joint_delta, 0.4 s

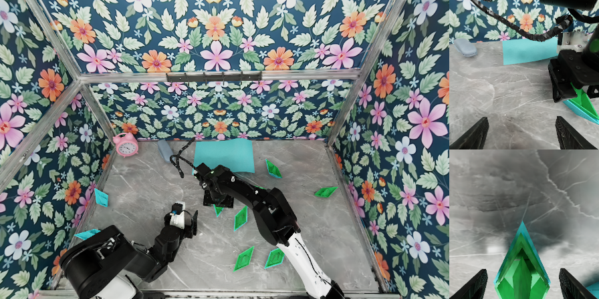R joints 46 141 121 -66 5 49, 357 34 28, 9 -1 -100, -8 -100 0, 75. L joints -40 92 7 66 -27 -10, 296 156 88, 94 -19 -29, -20 -98 1, 74. Camera -85 -24 910, 65 4 -76, 2 -100 -3

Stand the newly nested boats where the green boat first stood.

R500500500500500500499 L502500500493498502501
